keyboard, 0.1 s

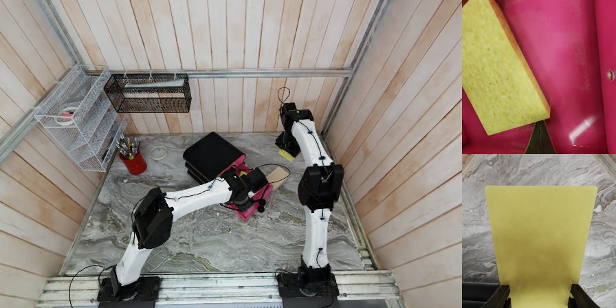R 242 709 601, 15 96 23, 72 5 -69, 56. L 35 788 415, 8 93 36, 58 25 -78, 0. Camera 880, -1 77 64, 100 1 0

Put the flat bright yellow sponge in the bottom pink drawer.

R> x4 L> d3 r8 w5 q3 l1 z18
